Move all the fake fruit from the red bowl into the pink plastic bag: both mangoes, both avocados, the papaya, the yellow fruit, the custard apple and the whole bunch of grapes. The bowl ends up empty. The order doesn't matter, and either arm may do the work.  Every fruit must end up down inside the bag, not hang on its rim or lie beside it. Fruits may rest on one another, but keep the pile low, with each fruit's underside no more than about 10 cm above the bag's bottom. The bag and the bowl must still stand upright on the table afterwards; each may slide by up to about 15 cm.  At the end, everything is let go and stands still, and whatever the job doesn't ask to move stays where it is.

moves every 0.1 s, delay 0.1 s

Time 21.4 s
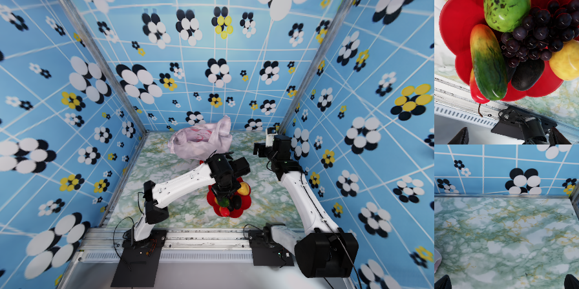C550 R562637364500550586600501500092 L511655303515599497585489552069

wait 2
L500510498500500504500
L499520495500500507500
L498534493500499512500
L496546493500499515500
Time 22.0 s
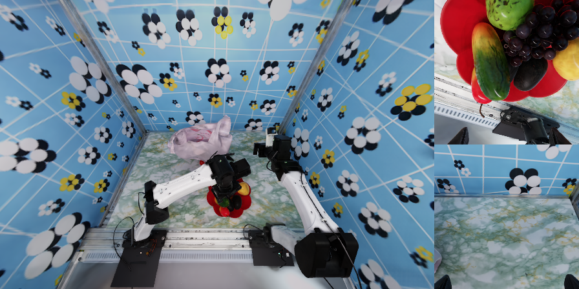C550 R562637364500550586600501500092 L511657301512599496585491552069

L497547497500499514500
L497544501500499512500
L498537504501499509500
L498534504501499507500
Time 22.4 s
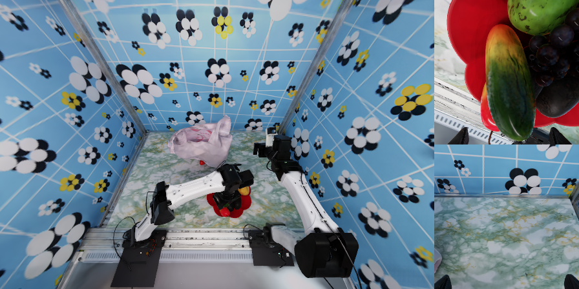C550 R562637364500550586600501500092 L509671298498600493585506552069

L498529503501499506500
L500525503501500505500
L501517503501500504500
L501511503502500503500
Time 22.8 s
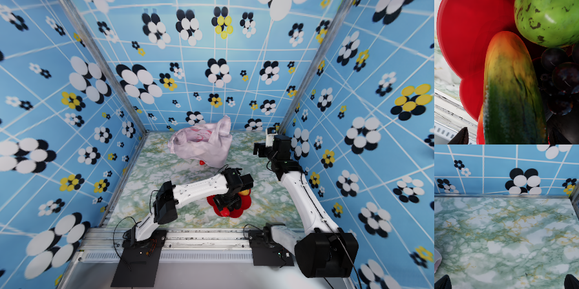C550 R562637364500550586600501500092 L508679298492599491585511552069

L500506503
L500504504
L500503504
L499503504
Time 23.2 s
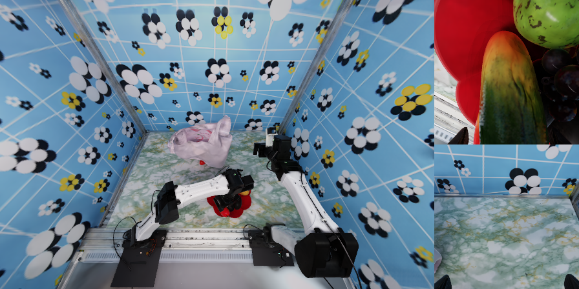C550 R562637364500550586600501500092 L509680298491599492585512552069

L500503503
L500501503
hold
hold
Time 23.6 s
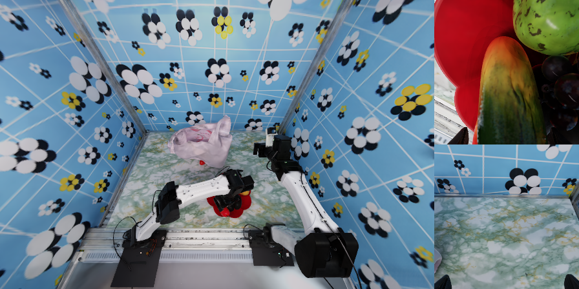C550 R562637364500550586600501500092 L508681299489599493584513552069

L501498501
hold
hold
hold
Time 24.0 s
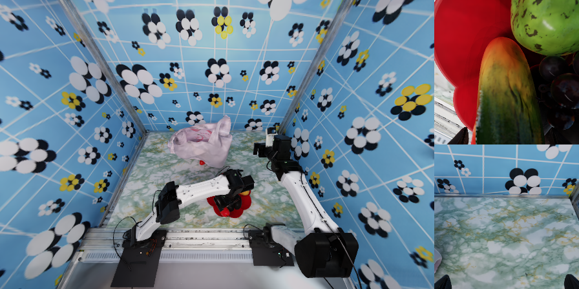C550 R562637364500550586600501500092 L508681299490599493584512552069

hold
L500500499499500500460
L500500500499500500460
L500500500499500500460
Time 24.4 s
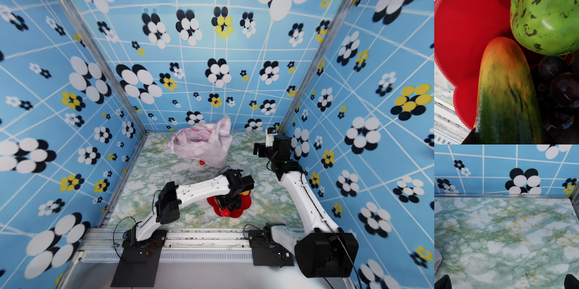C550 R562637364500550586600501500092 L509681299490599493584512552048

L500500500500500500460
L500500500500500500460
L500500500499500500460
L500490500500500497490
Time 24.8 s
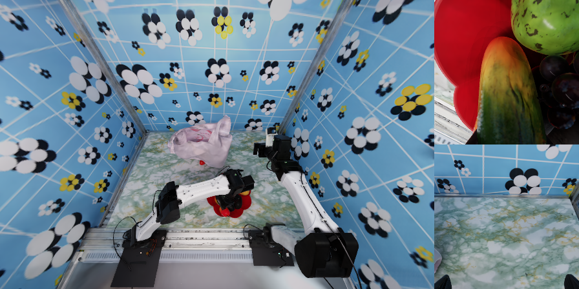C550 R562637364500550586600501500092 L509681299490599493584512552045

L501480500501500494490
L502462500503500489490
L503445500505500485490
L504427501507500480490
L504418501507500478490
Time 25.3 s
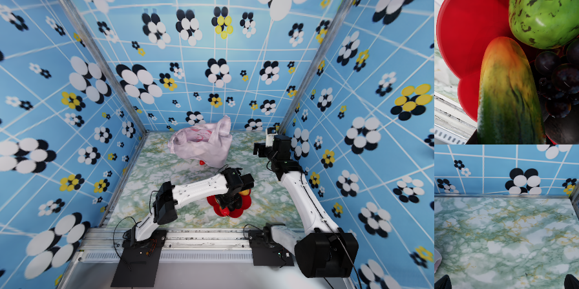C550 R562637364500550586600501500092 L509675299496600495585506552045

L498418507509502479490
L491421511510505482490
L474435526514513488490
L461444543519520494490
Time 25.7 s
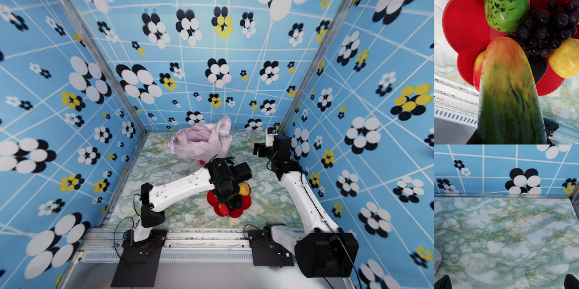C550 R562637364500550586600501500092 L511652301517599503585484550045

L448456556523526501490
L443464561526531506490
L443469560526534511490
L444471560527536514490
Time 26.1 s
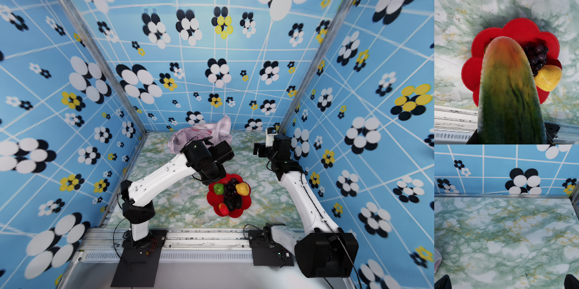C550 R562637364500550586600501500092 L496640319519597517593476530045

L446471561526537517490
L448468563526537518490
L454466565526538517490
L461468568526538517490
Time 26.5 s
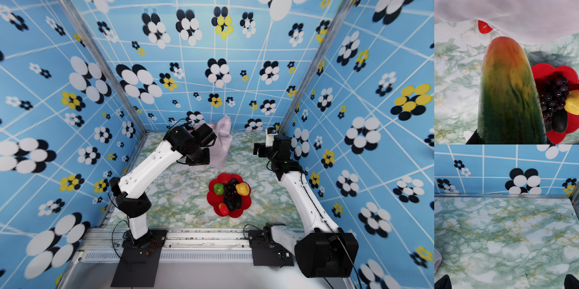C550 R562637364500550586600501500092 L480634338512594531599488497045

L473476565525535516490
L485481563524532514490
L496486554520527511490
L502486547518523508490
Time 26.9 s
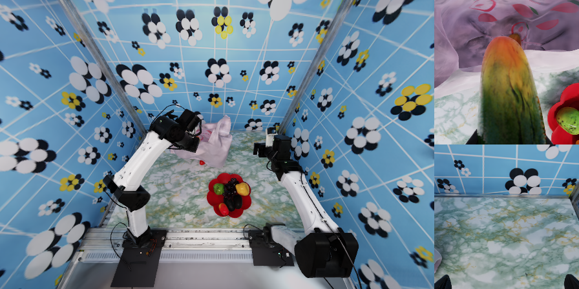C550 R562637364500550586600501500092 L468629356511589544594505468045

L506485533515516504490
L505485521512510501490
L506486513510506499490
L505487511508504498490
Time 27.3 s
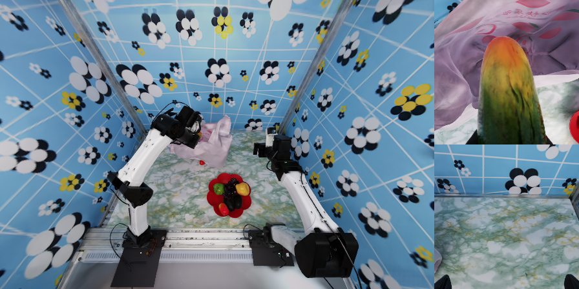C550 R562637364500550586600501500092 L468629363512587549588513455045

L505487510508503497490
L504488509507502497490
L503489508506501497490
L501490505505500498490
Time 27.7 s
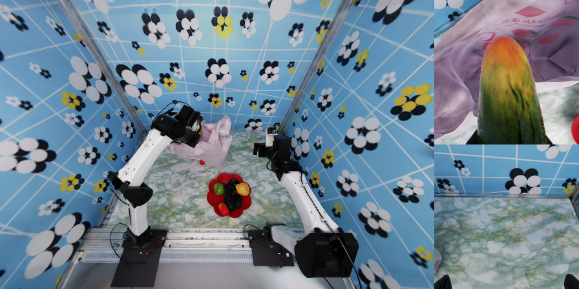C550 R562637364500550586600501500092 L469628365514585551587514453045

L500492502503500498490
L499494500
L498495498
L498496498
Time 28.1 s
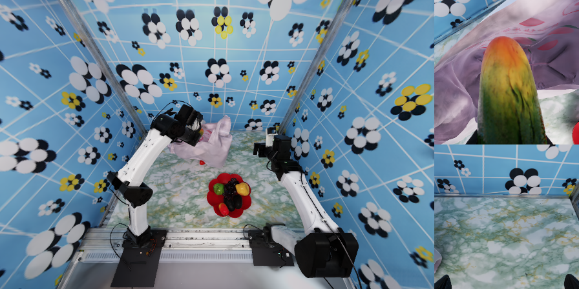C550 R562637364500550586600501500092 L470627366515583554587514453045

L499498498
hold
hold
hold
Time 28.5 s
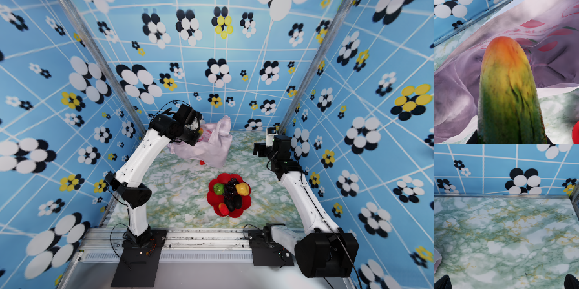C550 R562637364500550586600501500092 L469625366516582554587514453045

L502510510500500502490
L503519520501500504490
L504532533502500506490
L506547544501500509490
L501564546497499512490
L496573544494499514490
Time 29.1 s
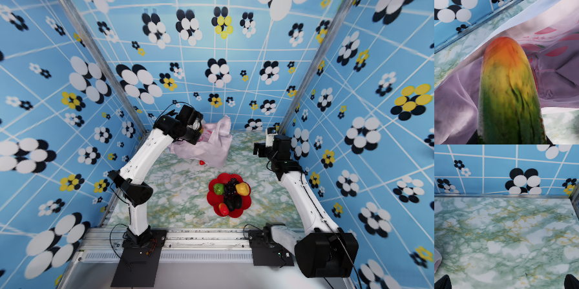C550 R562637364500550586600501500092 L470631373512582556587519454045

L486577531489499516490
L479576520487499516490
L479574511487499514490
L482573505488500512490
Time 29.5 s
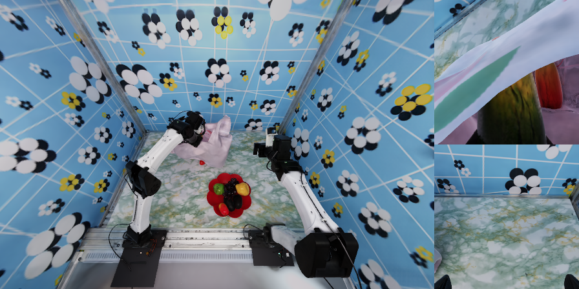C550 R562637364500550586600501500092 L465652382500588548584526453045

L490567505492500509490
L496563505495501506490
L500558506498501504490
L501556507
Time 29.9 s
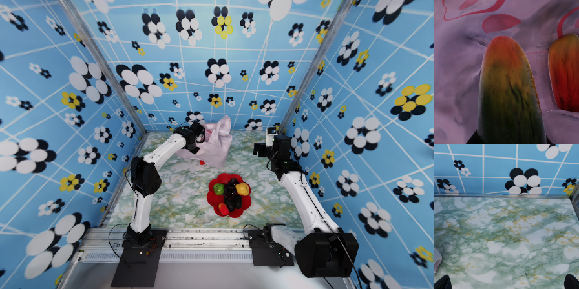C550 R562637364500550586600501500092 L461671381492592539582528451045

L502546508
L502539508
L502528507
L501522505
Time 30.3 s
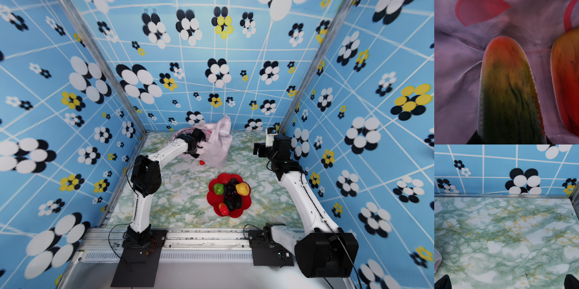C550 R562637364500550586600501500092 L461681382492591540582529450045

L500518503
L499518501497499502490
L498519499496499503490
L498519498496499503490
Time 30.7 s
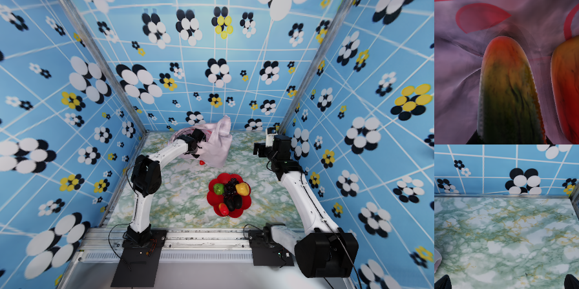C550 R562637364500550586600501500092 L462682383493590542582529451045

L498516499497500503490
L498507499
hold
hold
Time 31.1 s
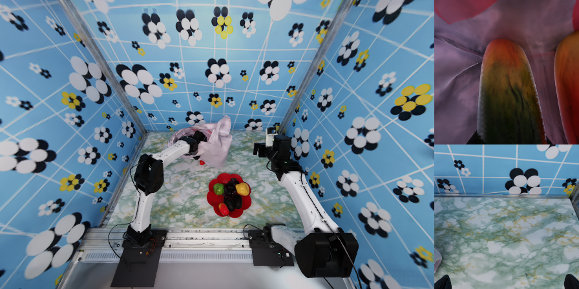C550 R562637364500550586600501500092 L461687383491592539582529450045

hold
hold
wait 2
L500499499500500500518
L500499499500500500518
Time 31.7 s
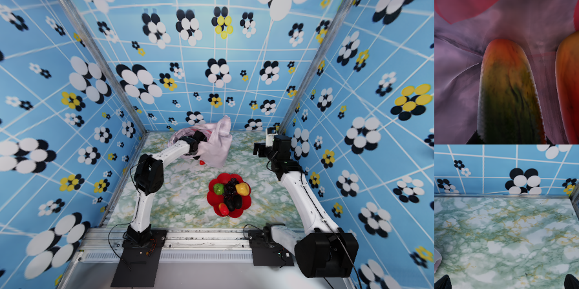C550 R562637364500550586600501500092 L461687383491591539582530450045

L500498500500500500517
hold
hold
hold
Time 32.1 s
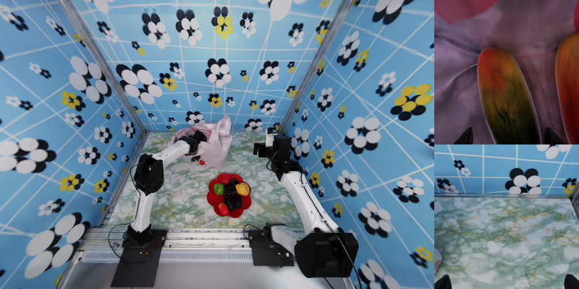C550 R562637364500550586600501500092 L461687383491591539582530450061

L500488499
L500478499
L501458500
L503441502
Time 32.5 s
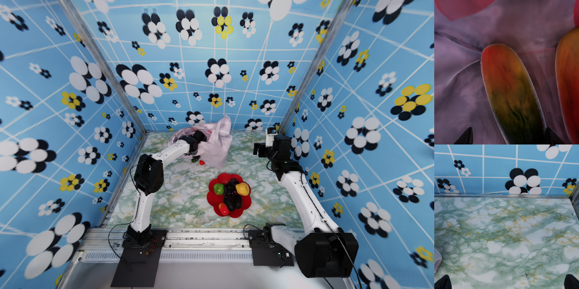C550 R562637364500550586600501500092 L461684383490592538581530450061

L507429499504500496500
L509427494505501495500
L516430487507502492500
L524423484511503488500
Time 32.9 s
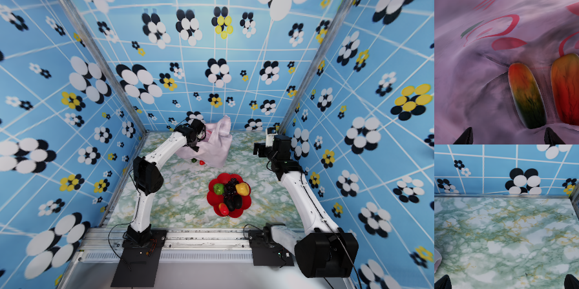C550 R562637364500550586600501500092 L463663386494589546583530452061

L535418473512508486500
L540415463512513485500
L538425447507520488510
L535438434502526493510
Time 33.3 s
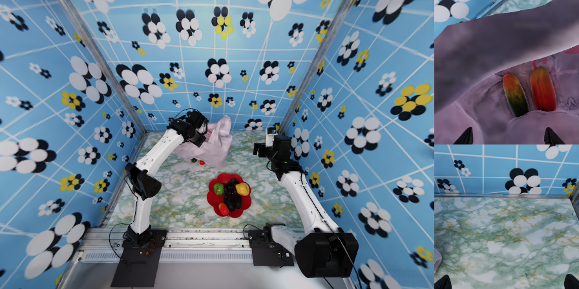C550 R562637364500550586600501500092 L472641379507583556581528449064

L531466423493531500511
L530489416486534505507
L538514422483532506508
L546528428484529506505
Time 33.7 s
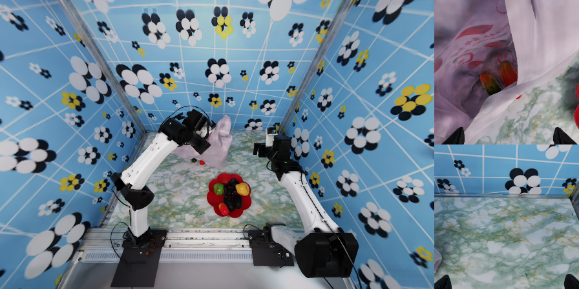C550 R562637364500550586600501500092 L482629358521585548564525427077

L554536438487525503505
L558539446490521501500
L562536454492518498505
L567536461494516496500
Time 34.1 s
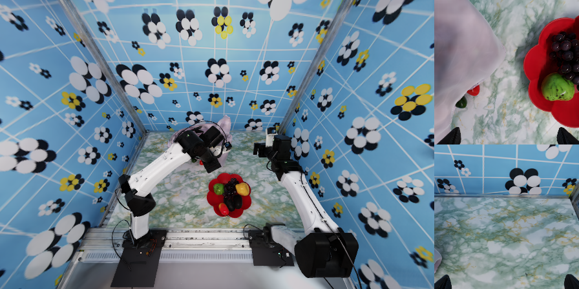C550 R562637364500550586600501500092 L496641337524592530541519411083

L570541463494515496505
L570547463493515497500
L564544465493513497500
L559537468494512496500
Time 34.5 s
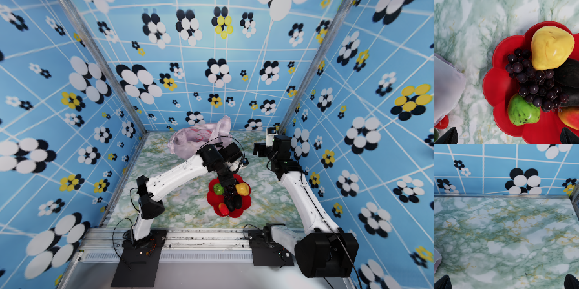C550 R562637364500550586600501500092 L515653325528594521524515404088

L549524475495509494500
L541514480496507493500
L528506487497504494500
L520502492497503495500
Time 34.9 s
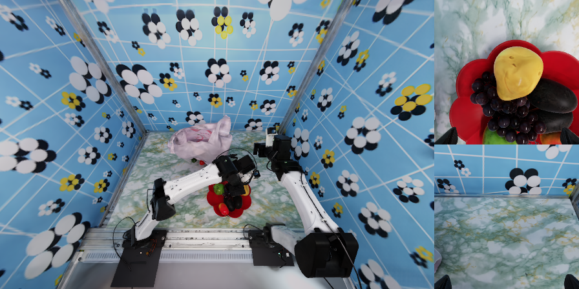C550 R562637364500550586600501500092 L526662317530594515515511402088

L514502495497502496500
L511502495497501496500
L510504495497501497500
L510504495497501497500
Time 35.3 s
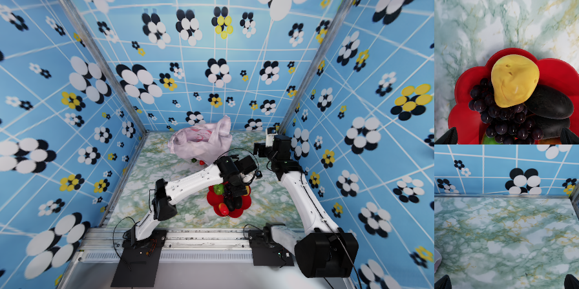C550 R562637364500550586600501500092 L528662317532594515515511402088

L508505495497501498500
L506504496
L504501497
L502499498
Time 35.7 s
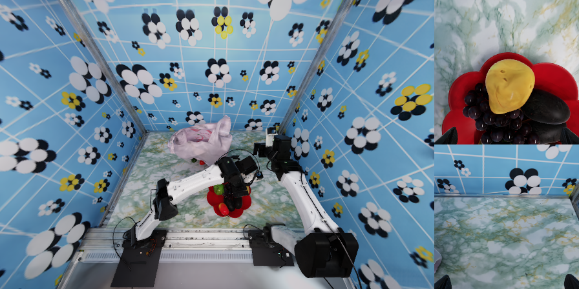C550 R562637364500550586600501500092 L530663316533594512514508401088

L501497500
L500498501
L500498501
hold
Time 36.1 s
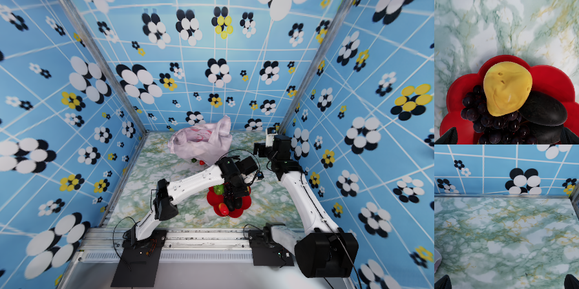C550 R562637364500550586600501500092 L531663316534593512514508401088

hold
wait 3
L503514502499499501500
L508528503498497500500
L513542505497497500500
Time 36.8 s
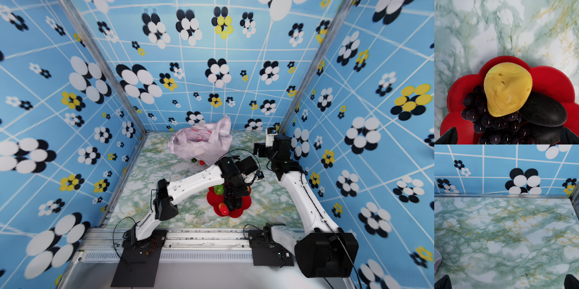C550 R562637364500550586600501500092 L531663316535593512514508401088

L515553506497497501500
L517554506
L517549506
L514538505
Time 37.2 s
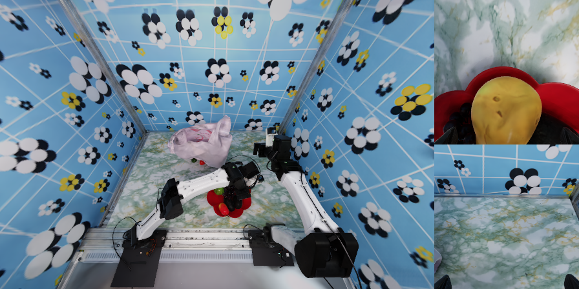C550 R562637364500550586600501500092 L535678317532594511517506402088

L512529504
L507519502
L504512501
L500509500
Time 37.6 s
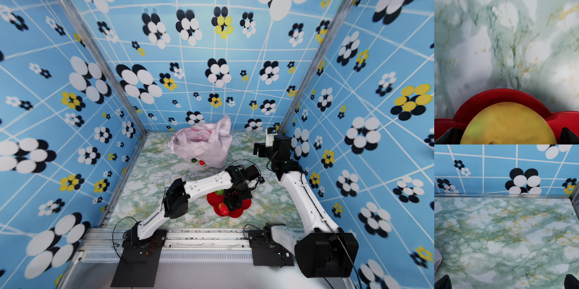C550 R562637364500550586600501500092 L539685319534593512517506402088

L499509499
L498509499
L498509498
L497509498
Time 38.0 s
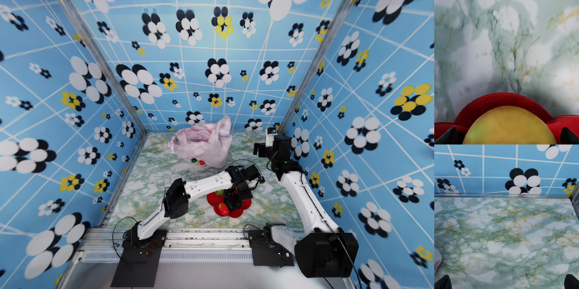C550 R562637364500550586600501500092 L540685319535593512517506402088

L497507498
L499504499
hold
hold
